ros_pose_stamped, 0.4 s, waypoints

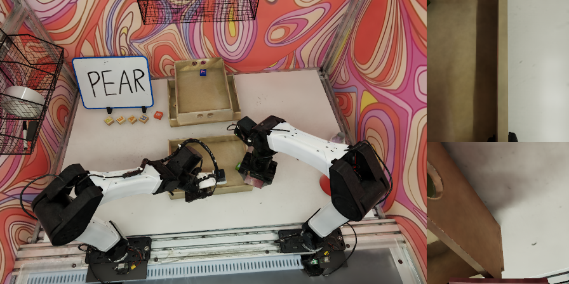R 182 -138 80, -18 7 -98, -44 -90 2, 58. L 169 14 35, 3 -57 -82, -100 -5 1, 7. Camera -136 -4 870, 51 -1 -86, -5 -100 -2
right_pose: {position: {x: 0.1823, y: -0.1383, z: 0.0805}, orientation: {x: -0.969, y: 0.226, z: 0.097, w: 0.014}}
right_gripper: {position: 0.0576}
left_pose: {position: {x: 0.1690, y: 0.0141, z: 0.0354}, orientation: {x: 0.693, y: -0.656, z: 0.214, w: 0.206}}
left_gripper: {position: 0.0065}

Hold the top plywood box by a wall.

right_pose: {position: {x: 0.1860, y: -0.1368, z: 0.1091}, orientation: {x: -0.982, y: 0.150, z: 0.110, w: 0.008}}
right_gripper: {position: 0.0170}
left_gripper: {position: 0.0000}
